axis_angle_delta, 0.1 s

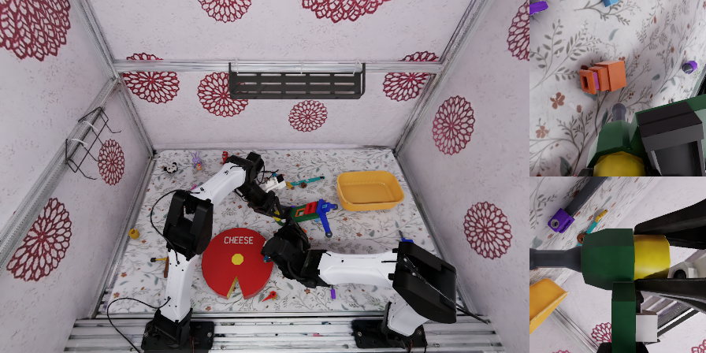R 293 -33 145, 95 -8 -29, 27 65 71, 12. L 336 14 117, -28 -65 -71, -50 -53 68, 29. Camera -129 61 885, 64 -1 -77, -1 -100 0

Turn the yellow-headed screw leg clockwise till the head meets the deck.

right position: 0.0 0.0 0.0; gripper: 0.0
left position: 0.0 0.0 0.0; rotation: 0.65 0.33 0.69 0.1; gripper: 1.8
